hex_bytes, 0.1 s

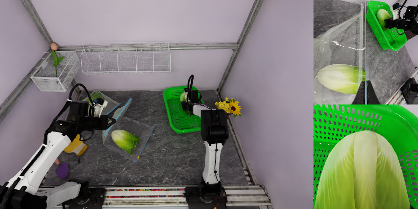R 225 839 698, 5 69 72, 96 -23 16, 69. L -227 645 420, 60 62 50, 80 -50 -34, 3. Camera 894, -1 77 63, 100 1 0

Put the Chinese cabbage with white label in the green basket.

7F98008067FF80780300F800800800800800800FFF
